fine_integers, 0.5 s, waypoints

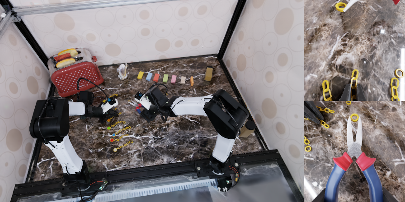R 312 0 60, 42 47 -77, 76 -65 2, 65. L 344 170 13, 23 -73 -65, -95 -30 0, 8. Camera -178 -2 859, 57 -4 -82, -11 -99 -2
31153,37,6035,-24770,-11564,-8997,6493,34409,17047,1332,19925,-14603,9250,796

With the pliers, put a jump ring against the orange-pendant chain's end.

28663,3115,3435,-24218,-13231,-7659,2411,34501,17073,1323,19967,-14646,9370,404
